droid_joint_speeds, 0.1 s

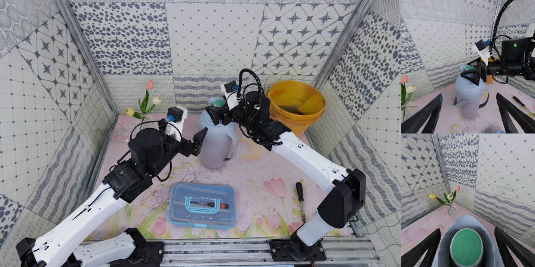R joints 32 93 88 -5 -6 -2, 434 -3 370, 75 63 -20, 64 -77 0, 86. L joints -46 56 66 -13 -12 1, 277 90 423, 83 -55 -8, -55 -84 -1, 86. Camera -133 69 885, 63 -1 -77, -1 -100 0

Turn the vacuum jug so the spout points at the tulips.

[0.00, 0.01, 0.01, 0.00, 0.00, 0.00, 0.00, 0.00, 0.00, 0.00, 0.00, 0.00, 0.00, 0.00]
